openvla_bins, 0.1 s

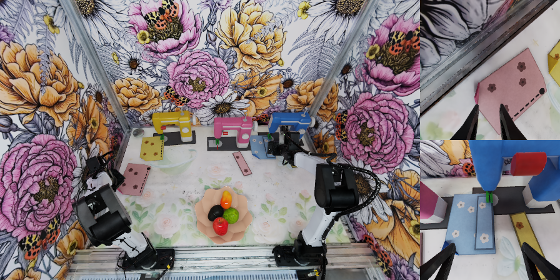R 365 33 1032, 2 -15 99, 100 4 -1, 94. L -448 207 921, -17 27 95, 62 -72 31, 31. Camera 912, 0 -65 -76

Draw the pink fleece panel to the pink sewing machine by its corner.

128 128 128 128 128 128 255 127 130 127 128 129 129 86
